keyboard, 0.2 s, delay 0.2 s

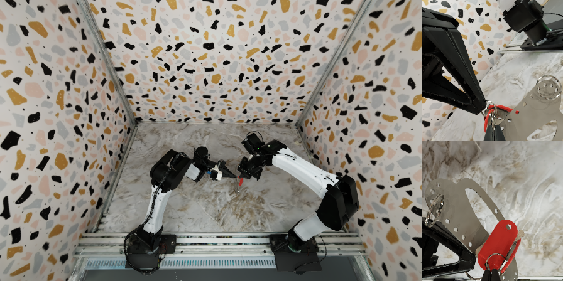R 161 724 399, -32 95 6, 83 31 -46, 2. L 125 746 408, 90 0 -44, -32 69 -65, 2. Camera 874, 2 76 64, 100 -3 0

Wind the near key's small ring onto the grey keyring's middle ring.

R> d1 f1 s1 k4 j2 x2 L> s3 k4 j2 x2
